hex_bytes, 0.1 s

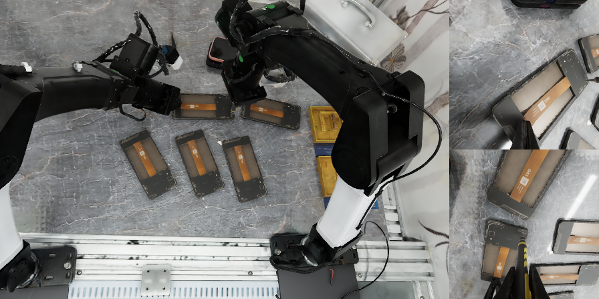R 123 612 355, 0 100 0, 33 0 -94, 14. L -14 685 372, 59 77 24, 77 -45 -46, 0. Camera 707, 14 93 35, 99 -15 0

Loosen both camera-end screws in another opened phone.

80080080080380159FFFF800800800800800800FFF
